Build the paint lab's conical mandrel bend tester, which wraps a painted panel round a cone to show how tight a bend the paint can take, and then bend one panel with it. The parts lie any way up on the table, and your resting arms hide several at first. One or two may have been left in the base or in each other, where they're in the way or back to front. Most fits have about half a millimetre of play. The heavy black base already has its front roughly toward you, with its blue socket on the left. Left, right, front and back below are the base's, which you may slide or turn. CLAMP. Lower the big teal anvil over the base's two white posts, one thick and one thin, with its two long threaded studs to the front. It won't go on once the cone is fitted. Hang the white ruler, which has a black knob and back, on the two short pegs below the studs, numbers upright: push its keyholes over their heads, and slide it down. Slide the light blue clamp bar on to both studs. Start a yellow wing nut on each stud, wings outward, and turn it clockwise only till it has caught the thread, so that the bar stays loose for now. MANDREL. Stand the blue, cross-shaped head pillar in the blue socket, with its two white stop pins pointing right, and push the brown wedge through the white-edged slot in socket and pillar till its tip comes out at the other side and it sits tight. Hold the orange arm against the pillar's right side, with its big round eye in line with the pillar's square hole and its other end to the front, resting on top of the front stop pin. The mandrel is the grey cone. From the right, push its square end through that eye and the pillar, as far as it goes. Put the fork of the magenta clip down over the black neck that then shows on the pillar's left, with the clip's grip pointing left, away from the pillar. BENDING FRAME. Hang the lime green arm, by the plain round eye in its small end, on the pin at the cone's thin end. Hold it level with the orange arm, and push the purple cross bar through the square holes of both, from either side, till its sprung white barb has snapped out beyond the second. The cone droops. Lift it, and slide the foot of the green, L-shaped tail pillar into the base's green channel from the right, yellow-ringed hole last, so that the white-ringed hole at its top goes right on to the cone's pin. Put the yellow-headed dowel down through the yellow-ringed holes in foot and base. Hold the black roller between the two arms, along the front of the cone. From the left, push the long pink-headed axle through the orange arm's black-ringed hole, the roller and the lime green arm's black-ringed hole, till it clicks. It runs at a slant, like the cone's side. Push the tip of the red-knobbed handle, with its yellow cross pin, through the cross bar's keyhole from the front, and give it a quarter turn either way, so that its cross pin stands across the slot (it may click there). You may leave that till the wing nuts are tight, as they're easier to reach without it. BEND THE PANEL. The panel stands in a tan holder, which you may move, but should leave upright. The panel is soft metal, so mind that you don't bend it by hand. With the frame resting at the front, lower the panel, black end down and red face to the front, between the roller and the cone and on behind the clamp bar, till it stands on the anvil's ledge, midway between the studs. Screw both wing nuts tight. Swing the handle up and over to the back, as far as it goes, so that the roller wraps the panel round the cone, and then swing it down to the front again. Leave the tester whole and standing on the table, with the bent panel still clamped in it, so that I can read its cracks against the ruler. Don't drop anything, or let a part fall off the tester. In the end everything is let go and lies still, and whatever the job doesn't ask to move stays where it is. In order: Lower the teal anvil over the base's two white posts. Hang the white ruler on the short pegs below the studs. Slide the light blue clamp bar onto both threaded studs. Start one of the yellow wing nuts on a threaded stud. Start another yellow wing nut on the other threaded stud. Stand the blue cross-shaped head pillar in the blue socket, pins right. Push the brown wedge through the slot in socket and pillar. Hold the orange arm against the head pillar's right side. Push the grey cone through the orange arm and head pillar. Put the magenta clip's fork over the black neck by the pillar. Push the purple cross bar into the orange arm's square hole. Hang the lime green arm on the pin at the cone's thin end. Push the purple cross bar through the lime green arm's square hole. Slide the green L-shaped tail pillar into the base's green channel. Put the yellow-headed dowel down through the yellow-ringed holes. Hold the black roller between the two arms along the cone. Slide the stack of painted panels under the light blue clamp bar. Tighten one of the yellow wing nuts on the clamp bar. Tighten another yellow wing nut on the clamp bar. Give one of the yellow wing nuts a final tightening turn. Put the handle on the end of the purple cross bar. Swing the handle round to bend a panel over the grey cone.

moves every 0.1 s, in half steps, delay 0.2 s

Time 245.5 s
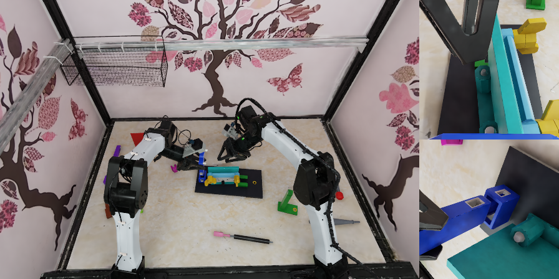C551 R513689382437576488573564522041 L494692379586550494493500400030

L503496499
hold
hold
hold
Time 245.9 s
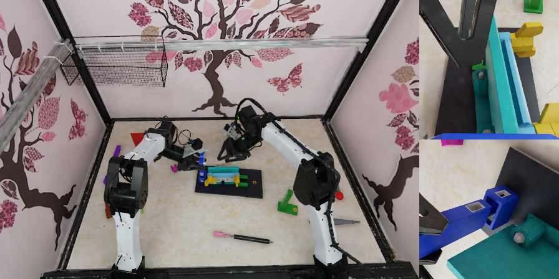C551 R513689382437576488573564522041 L494691378587549493493499400030

hold
L496504502
L493508503501498498490
L493510503
L492508505
L496502507
